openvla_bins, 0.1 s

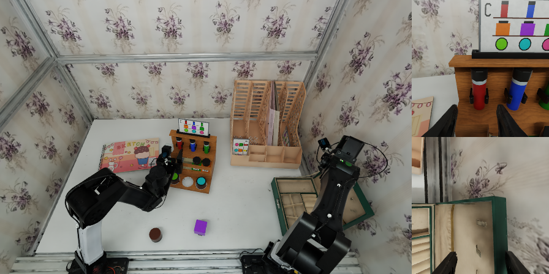R 482 125 760, 57 19 80, 79 -41 -46, 53. L -131 58 905, 21 -75 63, 98 15 -14, 46. Camera 873, 0 -65 -76

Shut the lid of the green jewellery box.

132 129 127 128 132 130 153 128 128 128 128 128 128 132
